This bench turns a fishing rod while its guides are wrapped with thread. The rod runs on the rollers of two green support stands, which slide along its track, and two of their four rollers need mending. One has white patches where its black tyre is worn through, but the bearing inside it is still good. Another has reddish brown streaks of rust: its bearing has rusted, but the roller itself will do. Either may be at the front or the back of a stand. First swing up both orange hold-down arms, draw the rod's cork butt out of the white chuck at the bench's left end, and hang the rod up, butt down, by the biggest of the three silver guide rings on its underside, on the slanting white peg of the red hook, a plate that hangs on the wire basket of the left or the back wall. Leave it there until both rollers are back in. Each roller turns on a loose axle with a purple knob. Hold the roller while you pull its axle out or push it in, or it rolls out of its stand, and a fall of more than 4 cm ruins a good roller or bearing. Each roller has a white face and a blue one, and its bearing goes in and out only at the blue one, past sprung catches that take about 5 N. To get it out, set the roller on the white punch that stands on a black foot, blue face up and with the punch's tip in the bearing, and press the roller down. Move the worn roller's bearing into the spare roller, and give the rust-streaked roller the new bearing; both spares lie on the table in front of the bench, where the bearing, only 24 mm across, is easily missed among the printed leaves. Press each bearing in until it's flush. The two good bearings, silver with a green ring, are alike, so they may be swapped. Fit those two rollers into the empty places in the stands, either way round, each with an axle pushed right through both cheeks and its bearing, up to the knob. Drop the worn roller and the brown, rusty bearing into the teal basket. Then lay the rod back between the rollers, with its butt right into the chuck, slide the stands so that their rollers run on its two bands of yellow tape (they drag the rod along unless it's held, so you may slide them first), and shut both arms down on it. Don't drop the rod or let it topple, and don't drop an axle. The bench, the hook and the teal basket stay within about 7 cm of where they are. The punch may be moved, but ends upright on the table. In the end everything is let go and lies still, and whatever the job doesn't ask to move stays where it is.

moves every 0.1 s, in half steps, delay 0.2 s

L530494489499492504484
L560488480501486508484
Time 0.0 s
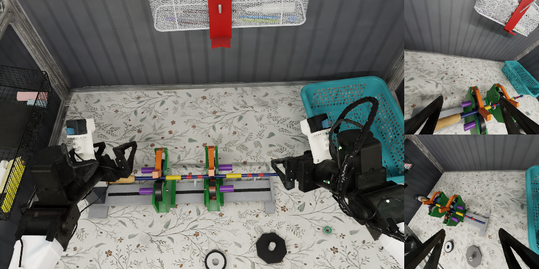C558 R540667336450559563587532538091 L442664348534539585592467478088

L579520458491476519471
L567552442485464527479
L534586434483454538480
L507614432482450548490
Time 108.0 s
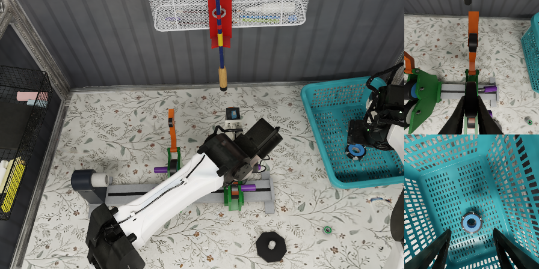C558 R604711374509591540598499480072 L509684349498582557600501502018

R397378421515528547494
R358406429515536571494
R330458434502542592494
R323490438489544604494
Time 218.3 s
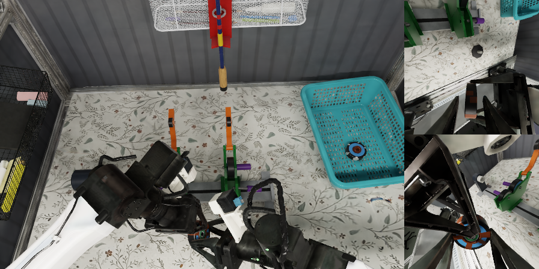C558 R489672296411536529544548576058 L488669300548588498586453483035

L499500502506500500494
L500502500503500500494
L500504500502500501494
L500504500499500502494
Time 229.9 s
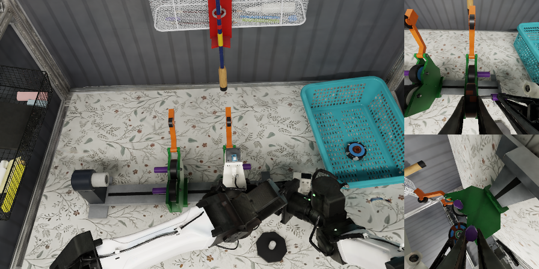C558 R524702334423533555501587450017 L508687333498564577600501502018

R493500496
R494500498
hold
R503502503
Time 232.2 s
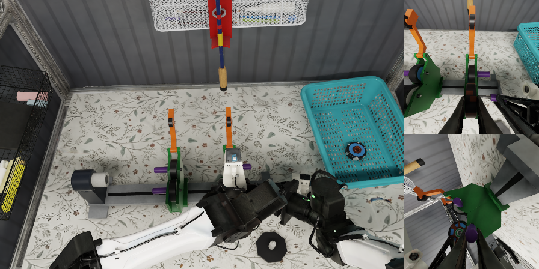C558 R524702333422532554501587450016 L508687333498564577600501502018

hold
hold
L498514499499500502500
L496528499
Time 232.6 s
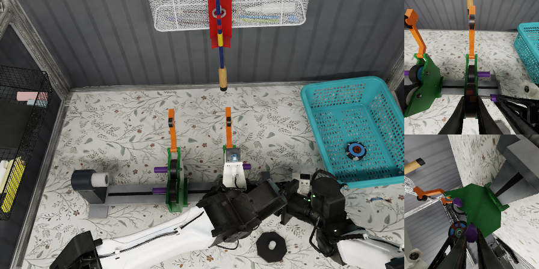C558 R524702333422532554501587450016 L508687333498564577600501502018

L496540499
L495548496
L498546499
L498546499
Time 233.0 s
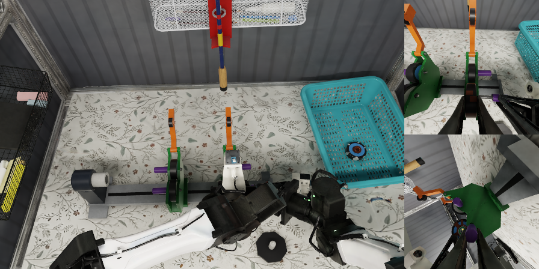C558 R524702333422532554501587450016 L507691333498564577600501502018

L500536500
L503526500499502502500
L502520501
L502518501
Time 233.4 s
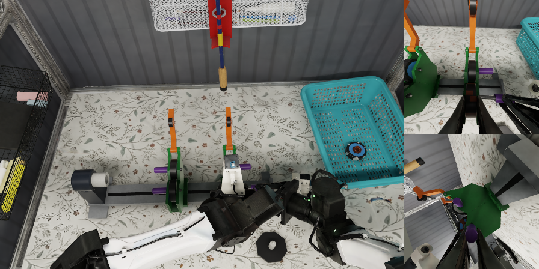C558 R524702333422532554501587450016 L507694333498564577600500502018

L501516498
L501516498
L501516498
L500514500
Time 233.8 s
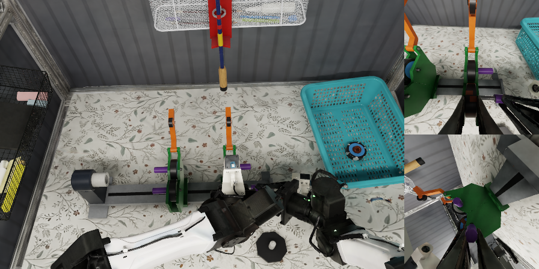C558 R524702333422532554501587450016 L508694333499564577600500502018

L501512498
L500508497
L500504497
hold
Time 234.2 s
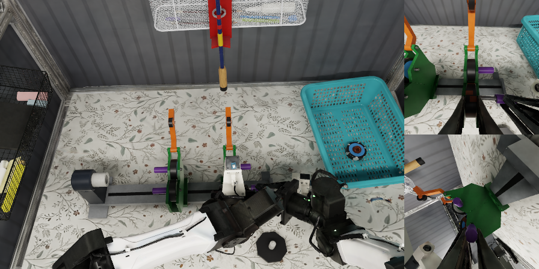C558 R524702333422532554501587450016 L508696333499564577600501501018

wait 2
R487498502500500500504
R476496503
R468496504
R466498502
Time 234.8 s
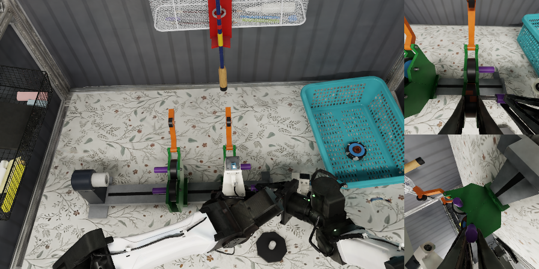C558 R523702333421532553501587450016 L507696333498564577600501501018

R468498504
R470498503
R473500500
R477500499
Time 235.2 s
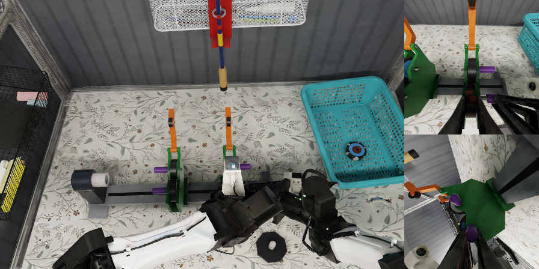C558 R518702333421532552503587451016 L507696333498564576600501501018

R484500500
R490502499
R496502499
R496502499
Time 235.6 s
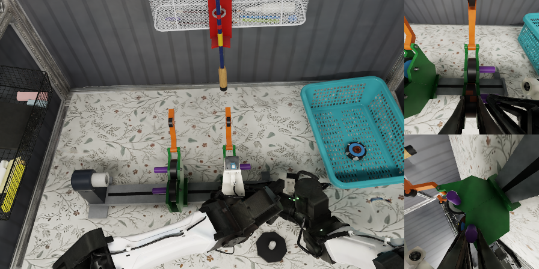C558 R515702333422532553502587451016 L507696333498564576600501501018

R496502499
R496502499
hold
hold
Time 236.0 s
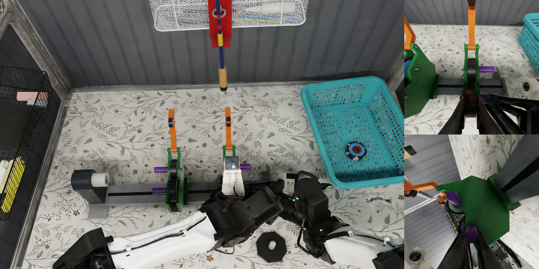C558 R515702333422532553502587451016 L507696333498564577600501501018

hold
hold
hold
hold
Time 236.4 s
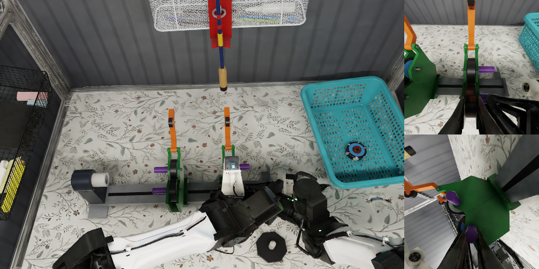C558 R515702333422532554501587450016 L507696333498564577600502502018

R514502502 L517498502
R527500502 L528498501
R524502503 L528498501
R520502499 L527498500
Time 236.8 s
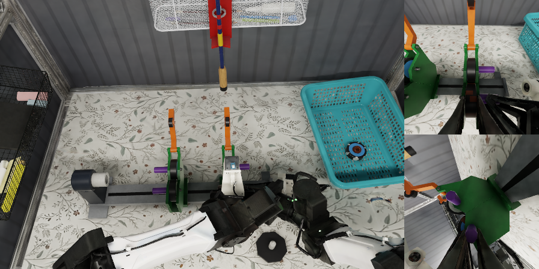C558 R515702333422532554501587450016 L507696333497565576600503501018

R517500499 L523498501502500494500
R516500500 L521498500502500494500
R514500499 L521498500502500494500
R514500499 L521498500504500493500
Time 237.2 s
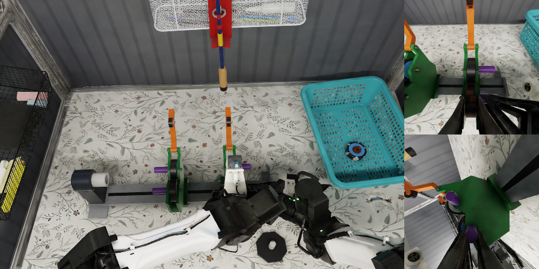C558 R515702333422531553501587450016 L508696334496565576600504501018

R514500499 L518498500502500494500
R508500499 L516498500502500494500
R504500498 L510498501
L507498501
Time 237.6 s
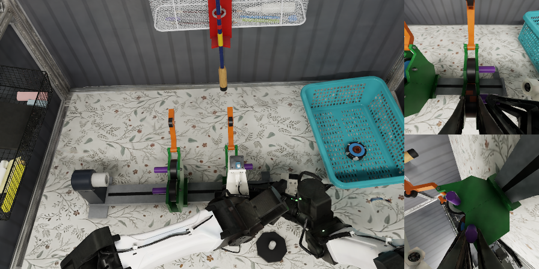C558 R517702333422532554501587451016 L510696333497565576600503502018

L504498501
L504498501
L504498501
L504498501
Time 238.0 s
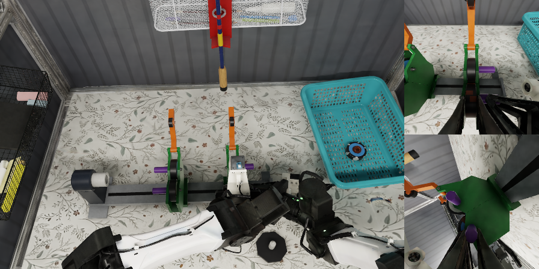C558 R518702333422532554501587450016 L510696333497564576600503502018

L504498501
L504498501
L504498501
L504498501
L504498501
hold
L503498500500500497514
L503498500500500497509
hold
L492504501
L493504499
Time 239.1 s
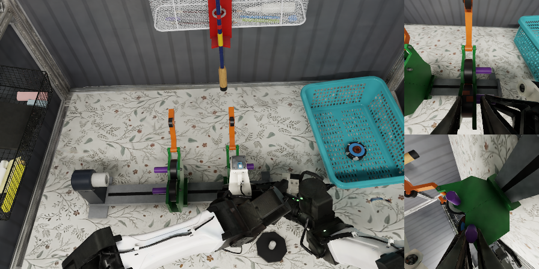C558 R518702333422532554501587450016 L511696334499564577600500502028

L493504499
L493504499
L495464490
L499426480500500500500
R499500502500502500517 L480384504502500489500
R499500502500502500517 L464356529508498475500
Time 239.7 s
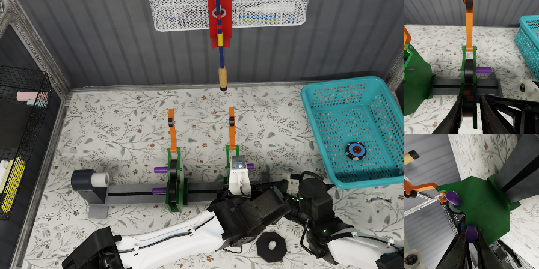C558 R518702333422532554501587450016 L511694333498564576600501502027

R500498500500500500512 L440370572511502472507
R497496497 L437394609515506473507
R495496496 L455428636523516480507
R494494498 L480454642529526485500
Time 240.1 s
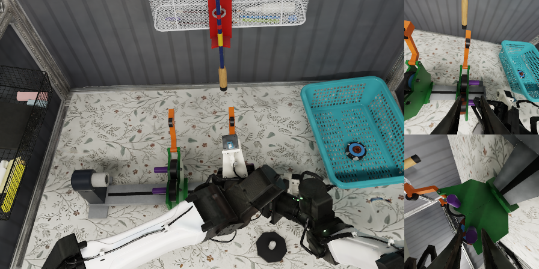C558 R518703334424533556501587450032 L509671343512558581598478501033

R506494490 L490460642538532493505
R517492483 L493456648548534497500
R524488476 L483466653559534506505
R528484477 L475476653566534513500
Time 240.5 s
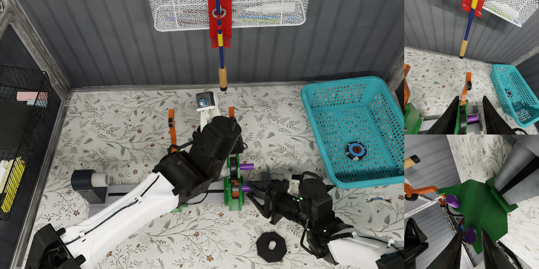C558 R519703333424533555501586450032 L505661367526540588593466488039

R540480479507498495500 L469496645574534525505
R552478479511498488500 L468506637582534531500
R573468489526500473500 L487532600569530534500
R585460500537500461500 L504550565555526532500
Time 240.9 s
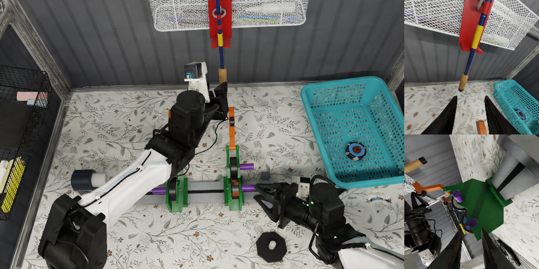C558 R525698330425532558501588453032 L499661393537512592592478466045

R607468496544500440500 L520544528536520526500
R623474490546500423500 L527532508525518520500
R633474475545494409500 L514510502516510512500
R635476464541490398500 L504502501511504509500
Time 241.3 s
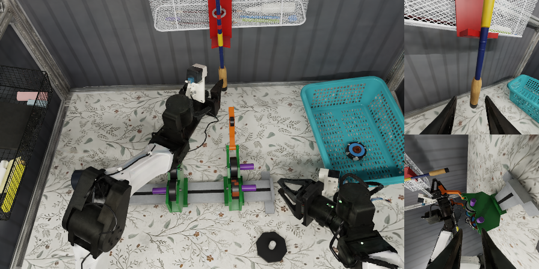C558 R543691331437533570519594472032 L499672402546500589589497454045

R624486443530482393505 L499504502505502507500
R610496429518476391505 L497510503502500507500
R588500417507464395500 L496514505499500507500
R572498411500458399500 L496518505498498506500
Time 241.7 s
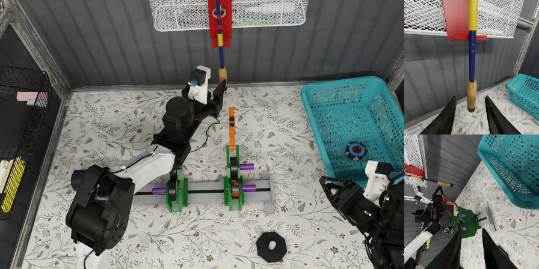C558 R570683326462546580568572491036 L501670401549495587587500451045

R549498410494446410500 L496518505498498506500
R535494411492438418500 L496518505496498505500
R517492419490428430500 L496516505
R506488426489420437500 L495512503
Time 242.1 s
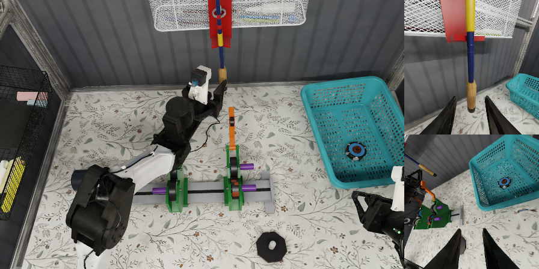C558 R583680315476562574595532504036 L501670401549496587587502451045

R493482438494410449500 L496508502
R488476447497402458500 L499508502
R480480459504406471500 L499506502
R475482468506412481500 L499504502
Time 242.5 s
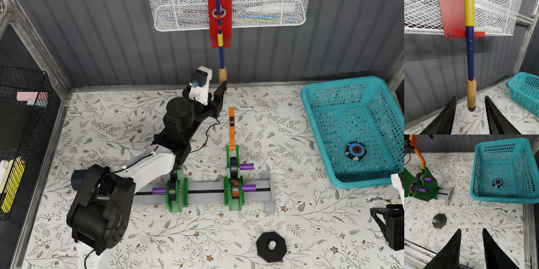C558 R587678308472574562594508533036 L501671401549497587587502451045

R469488475507438492500
R469482481508460499500
R472482486506480505500
R478482492505490510500
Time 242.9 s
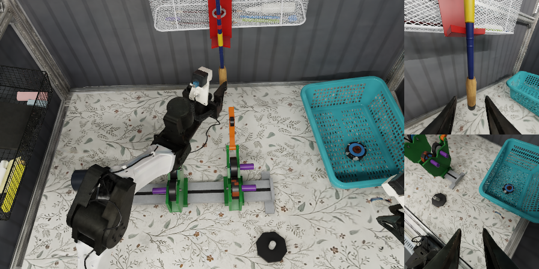C558 R587678306461578550578498563036 L501672401549498587587502451045

R481482494505494510500
R483482496504496511500
R486486498502498510500
R490490499501500508500
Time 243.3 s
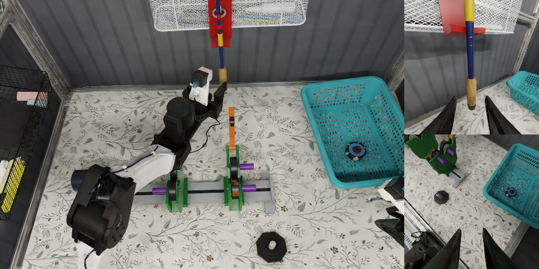C558 R586677305458576549575497567036 L501672401549498587587502451045

R496498499
hold
hold
hold
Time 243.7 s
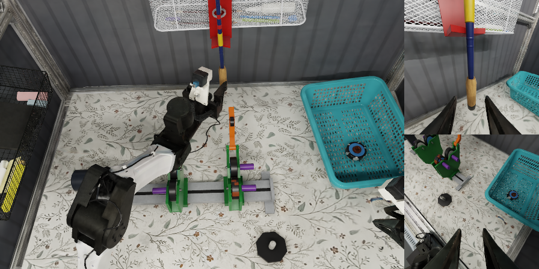C558 R584676305455574550574500567036 L501672401549498587587502451045

hold
L508498512
L515496526500500497500
L524500534500502497500
L526508534
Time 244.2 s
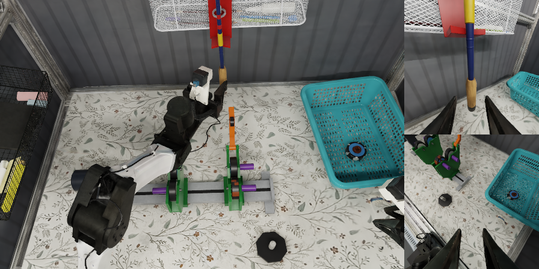C558 R584676305455574550574500567036 L502670404549496587587502451045

L523514531497502497500
L521514531
L514514517
L506512505494500498500
